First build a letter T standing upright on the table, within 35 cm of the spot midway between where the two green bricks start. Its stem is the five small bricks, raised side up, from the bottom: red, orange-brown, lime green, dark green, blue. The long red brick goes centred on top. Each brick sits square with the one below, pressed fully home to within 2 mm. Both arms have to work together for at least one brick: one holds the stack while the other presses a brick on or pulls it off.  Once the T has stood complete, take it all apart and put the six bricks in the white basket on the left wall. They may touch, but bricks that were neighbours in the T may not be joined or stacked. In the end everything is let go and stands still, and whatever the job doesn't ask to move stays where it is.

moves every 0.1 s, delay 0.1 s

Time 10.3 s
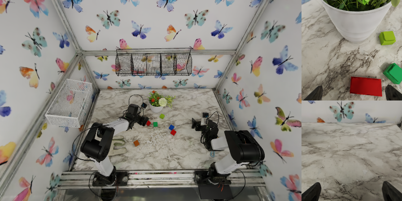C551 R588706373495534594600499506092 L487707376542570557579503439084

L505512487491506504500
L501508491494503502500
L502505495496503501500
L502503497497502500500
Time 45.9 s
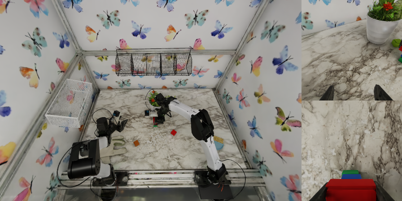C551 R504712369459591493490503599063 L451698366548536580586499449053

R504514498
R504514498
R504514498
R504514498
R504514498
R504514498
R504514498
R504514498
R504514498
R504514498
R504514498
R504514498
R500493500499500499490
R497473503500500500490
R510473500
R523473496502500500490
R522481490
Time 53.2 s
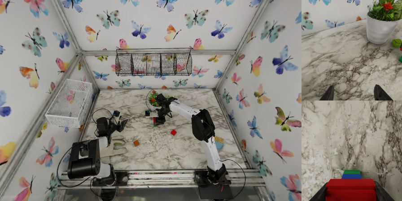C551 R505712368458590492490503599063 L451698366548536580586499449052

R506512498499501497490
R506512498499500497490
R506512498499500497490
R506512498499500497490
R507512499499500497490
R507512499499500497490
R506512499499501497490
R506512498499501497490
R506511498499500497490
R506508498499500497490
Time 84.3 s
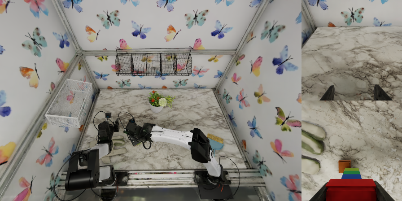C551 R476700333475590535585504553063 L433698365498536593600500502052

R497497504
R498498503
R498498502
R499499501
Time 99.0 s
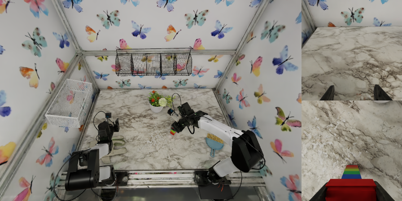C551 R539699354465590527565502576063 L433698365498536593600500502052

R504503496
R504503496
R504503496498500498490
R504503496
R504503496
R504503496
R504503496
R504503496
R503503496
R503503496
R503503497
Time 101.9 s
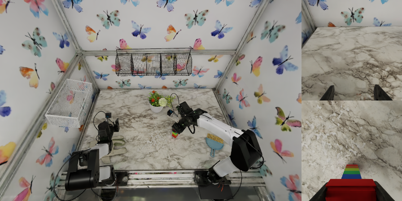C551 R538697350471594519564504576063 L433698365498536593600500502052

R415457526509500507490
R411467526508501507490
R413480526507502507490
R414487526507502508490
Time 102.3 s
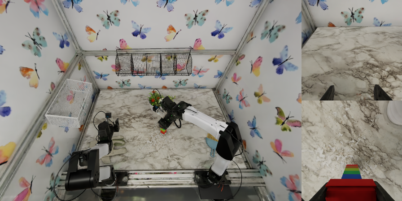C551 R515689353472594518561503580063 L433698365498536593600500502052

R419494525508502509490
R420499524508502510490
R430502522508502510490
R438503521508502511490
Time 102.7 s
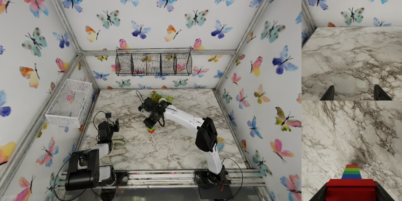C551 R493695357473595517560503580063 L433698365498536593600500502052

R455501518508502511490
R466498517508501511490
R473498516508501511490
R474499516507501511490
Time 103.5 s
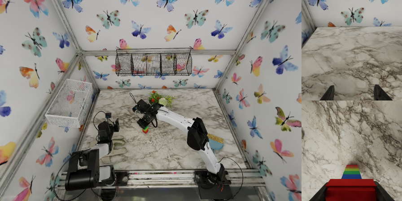C551 R485699358471594519561502579063 L433698365498536593600500502052

R481508511504500506490
R478502513506500508490
R478502513506500508490
R478502513506500508490
R479502512506500508490
R479502512505500508490
R481502511505500507490
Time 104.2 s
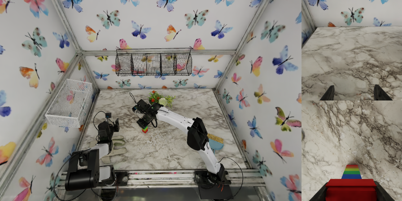C551 R484699359470593520561502579063 L433698365498536593600500502052

R482502510504500506490
R482502510504500506490
R484502509504500506490
R487502507503500505490
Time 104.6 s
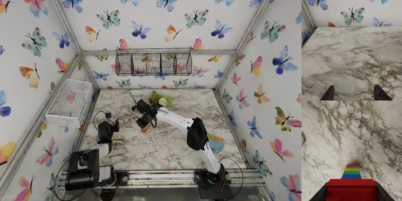C551 R482699360468592522561502579063 L433698365498536593600500502052

R491502505502500503490
R495502503
R497502501
R499502500
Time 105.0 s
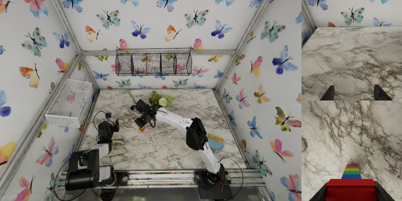C551 R479699362465590524561502579063 L433698365498536593600500502052

R500502499
R500502499
R500502499
R500502499
R500502499
R501502499
R500502499
R500502499
hold
R501501499499500500524
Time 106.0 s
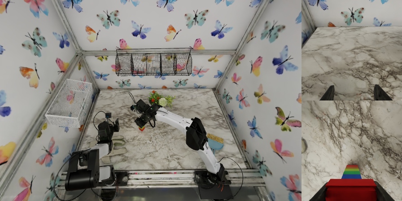C551 R479699362464590525561502579063 L433698365498536593600500502052

R500499499499500500524
R501499499499500500521
R500487500
R502467499503500504500 L505502505497500496534
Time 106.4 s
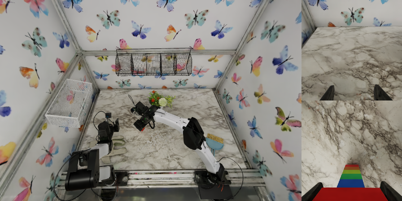C551 R480707361469592522561502579085 L433698365498536593600500502052

R503457498504500505500 L509503510493500493534
R510451493509500511500 L520506521484499484518
R516445489514500517500 L530509529477497478500
R518448486524500530500 L540514528468494473500
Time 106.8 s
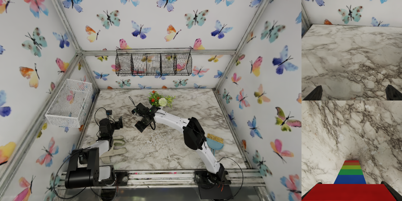C551 R484710358472594520561502579085 L437697370502541591600492501085

R506445494536500545500 L544522520460490471500
R492450504544501554469 L545524505454486472500
R478451516550502560468 L546524493450483475500
R470450524553502565483 L545520477447479480500
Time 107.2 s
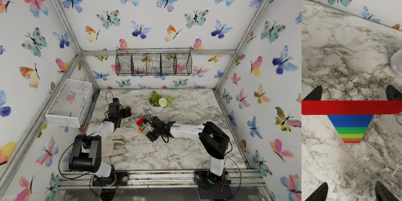C551 R497716347455583532560502580063 L453694383514563576593466511085

R472448523556502568500 L544516465445476484500
R476446522552502564500 L540509450445473491500
R482448517549502559500 L536503439444471496500
R488443512542502550500 L528496429447470503500
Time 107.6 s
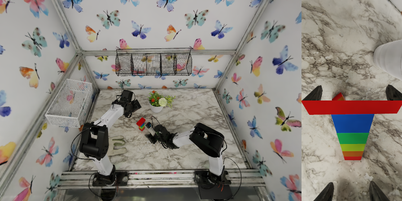C551 R492721351434555550561501579054 L472691382519587546582460542085

R491432510536502543500 L520492424449470508500
R494431507529502534500 L508494429457475511500
R495433507521502525500 L498496439464480512500
R494439508516501518500 L491502453473486510500
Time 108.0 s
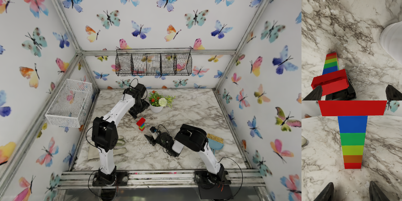C551 R491720352423525559561500579054 L484685370513598515569480569085

R494445508513501514500 L488505466481491508500
R495453507511501512500 L490506475487494506500
R495458507509501510500 L493505482490497505500
R496461506508501509500 L494504485492498504500
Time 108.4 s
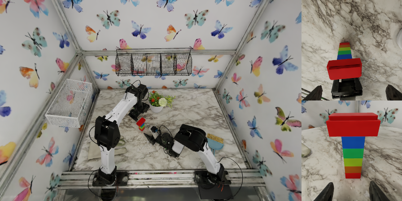C551 R490714352422514561561499579054 L483685364508600503563493577085

R496467506506501507500 L495504486492499504500
R497474505505501506500 L496504488494499504500
R498486504502501503500 L497503492495500503500
R500498502 L497501496
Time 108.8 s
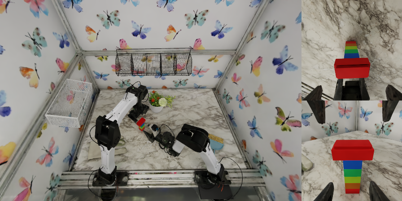C551 R489705353421506562562499579054 L482686361506600498562498578085

R500503501 L499500498
R500503500 L500499500
R500503500
R500503500
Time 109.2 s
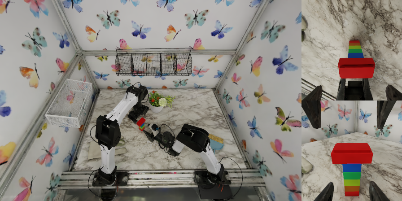C551 R489705354422505562562499578054 L481686360505600495562501578085

R500504500
R500504500
R500503500
hold
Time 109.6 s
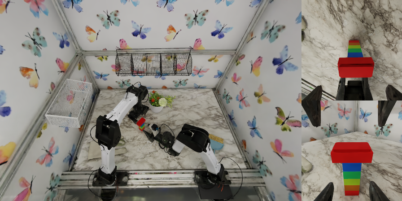C551 R489705354422506562562499578054 L481686360505600495562501578085

hold
hold
hold
R495499504 L501509502
R491499508 L502517503
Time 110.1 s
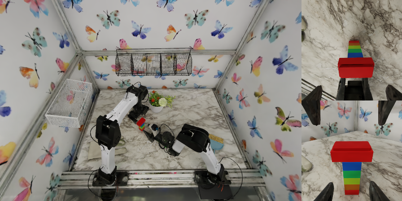C551 R489705354422506562562499578054 L481686360504600496562501578085

R486498512 L503528503
R485502513 L502536502
R487508510 L502532502
R491513508498500497500 L502526504
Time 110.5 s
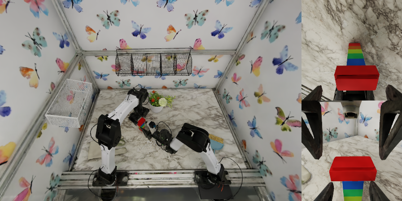C551 R484701357422502562562499578054 L482693360504600494563502578085

R496518504497500496500 L502515505503499499500
R499520502497500496500 L502509503
R501522500497500495500 L501505501
R501521500497500496500 L500503500
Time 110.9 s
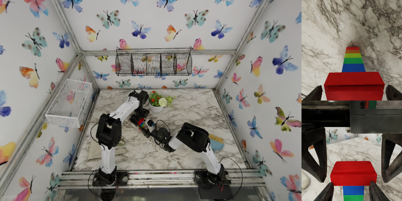C551 R482699359422502562562499578054 L482698361504600496563500578085

R501520500498500496500 L499502499
R501519500498500496500 L499502498
R501516500498500497500 L498501498
R501509500 L499500499
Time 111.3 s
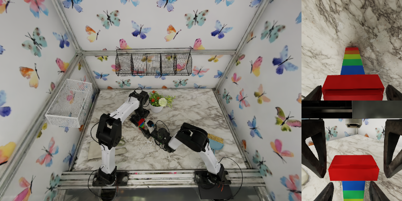C551 R482703359422505562562499578054 L482699361504600496563500578085

R501503500
L500498500
L500498500
L499498500
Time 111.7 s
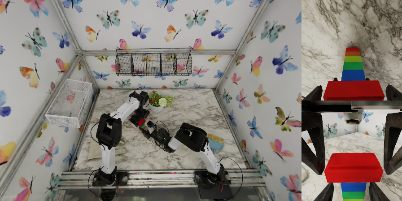C551 R482704359422506562562499578054 L482699361504600496562500578085

L499497500
L500497500
L500496500
L499495500
L499496500
L499496500
L500496500
L500496500
L500496500
L500497500
L500497500
L500497500
L500498501
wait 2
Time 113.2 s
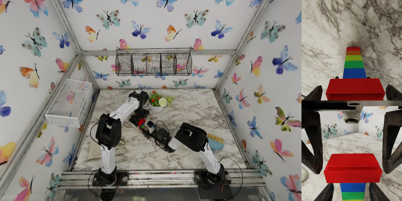C551 R482704359422506562562499578054 L482698361504600496562500578085

hold
hold
hold
R500500500500500500460 L500500500499500499460
R500500500500500500460 L500500500499500499460
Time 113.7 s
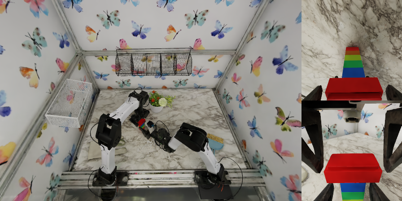C551 R482704359422506562562499578045 L482698361504600497562500578076

R500500500500500500465 L500500500499500500460
R499501499500499499470 L501502500499500500460
R499501499500499499470 L501502500499500499460
R499501499500499499470 L501503500499500499460
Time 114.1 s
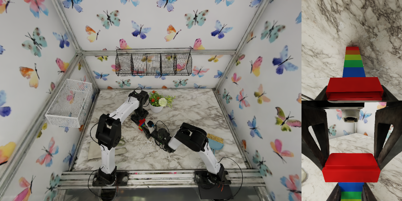C551 R483704359422505563563499578031 L482697361504600497562500578063

R499503499 L500501500503500497490
R499505499 L500499500506500494490
R499507499 L500497499509499492490
R499508500 L501493500512500489490
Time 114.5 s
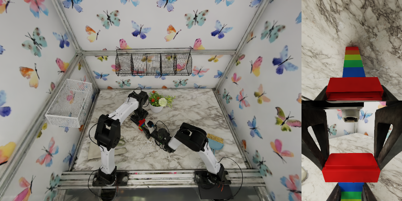C551 R482704359422505562562498579031 L482698360507600500562496578063

R500508501 L502490501513500489490
R500508501 L502487503513500489490
R501506502498502498490 L502484504511501491490
R501506502497502498490 L503481504508501493490
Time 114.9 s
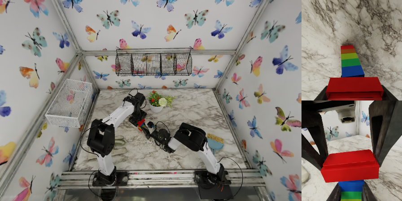C551 R482703358421502561561498579031 L481696359515599509561484578063

R501506502497502497490 L503483504506501495490
R501500502498502498490 L503486502503501497490
R501500502498502498490 L503490503502500498490
R501500502498502498490 L502492503502500498490
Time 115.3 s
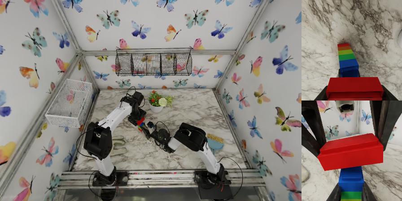C551 R482704358421504561561498579031 L481691360518598513561478577063

R501500502498502498490 L502496501
R501500502498502498490 L501498500
R501500502498502498490 L501498501
R501500502 L502497501
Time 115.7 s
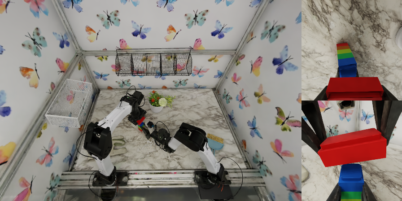C551 R482704358421505561561498579031 L481690360518597514561478576063

L501497501
L501498501
L501498501
hold
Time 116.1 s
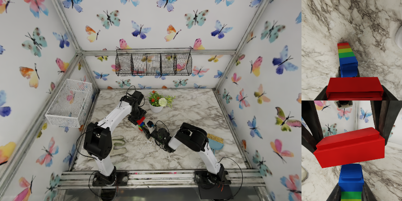C551 R482704359422506562562498578031 L481690360519597514560478576063

hold
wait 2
R500500500500500501524 L495492502502502500490
R500499500500500501524 L490484504504503500490
R500499500500500501521 L473463510510509501490
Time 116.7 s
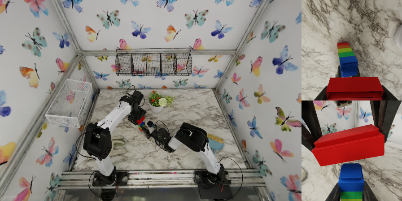C551 R483705359422507563563498578042 L481689360519597515561476576063

R499496499 L459445515515515501490
R499494499502499503500 L445431515520520504490
R499494499502499503500 L438427510522525507490
R499496500502499502500 L437429498522528513490
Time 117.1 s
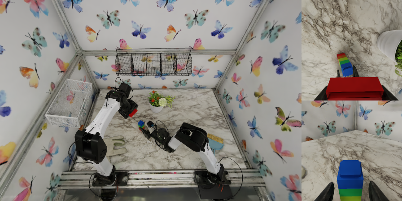C551 R483706359423509563563499578053 L466672366521593530567464565063

R499498499 L438433490522530517490
R499503499500499501500 L440435479521530521490
R499507500500499500500 L442435472521530525490
R499511500499499499500 L446436463520529530490
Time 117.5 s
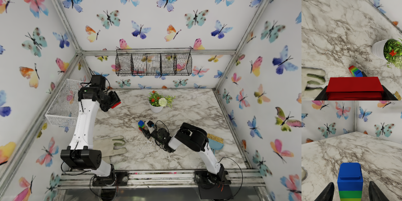C551 R483705359423507563563499578053 L443648363515585550584462540063

R499515500 L450438457519529533490
R499515500499499498500 L449447459515526536490
R499513501 L446456464511523538490
R499508501 L441473480504519536490
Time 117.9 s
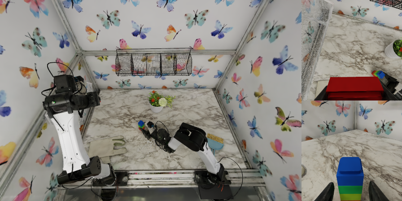C551 R483708359423509563563499578053 L423626349498574567598487517063

R499506501 L436485493499515534490
R498504501 L447496504497513527490
R498504501 L459501510496511520490
R499504501 L478500511499510512490
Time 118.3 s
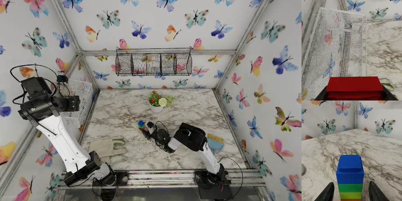C551 R483708359423509563563499578053 L403620342480571568598518510063

R498503501 L489497511501507508490
R498500501 L495496511502505505490
R498498501 L496496511503504503490
R499498500 L496496511503503502490
